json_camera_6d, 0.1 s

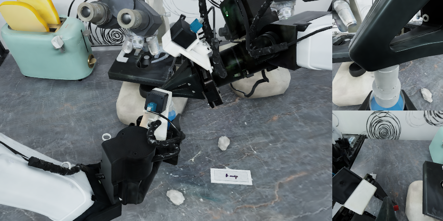R 2 -35 477, -90 35 27, -9 -75 66, 0. L 5 14 541, 35 -60 72, 94 27 -23, 34. Camera 553, -2 -66 -75
{"right": {"position": [0.002, -0.035, 0.477], "rotation": [-0.432, -0.564, -0.703, -0.088, -0.750, 0.656], "gripper": 0.000}, "left": {"position": [0.005, 0.014, 0.541], "rotation": [0.052, -0.751, -0.658, 0.935, 0.268, -0.232], "gripper": 0.034}}

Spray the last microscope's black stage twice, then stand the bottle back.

{"right": {"position": [0.002, -0.053, 0.460], "rotation": [-0.453, -0.572, -0.684, -0.079, -0.738, 0.670], "gripper": 0.000}, "left": {"position": [0.005, 0.012, 0.539], "rotation": [0.042, -0.752, -0.658, 0.936, 0.260, -0.237], "gripper": 0.000}}
